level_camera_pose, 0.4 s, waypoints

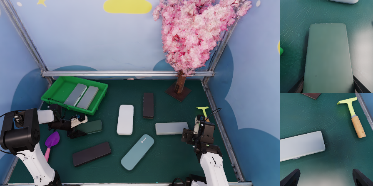R 298 791 388, 13 75 65, 98 0 -19, 92. L -314 876 460, 69 70 19, 26 1 -96, 68. Camera 891, 1 76 65, 100 -2 0
R574698347513575565598500481092 L422719365569570519526501404068

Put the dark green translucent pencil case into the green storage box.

L421700363568571517530494405056
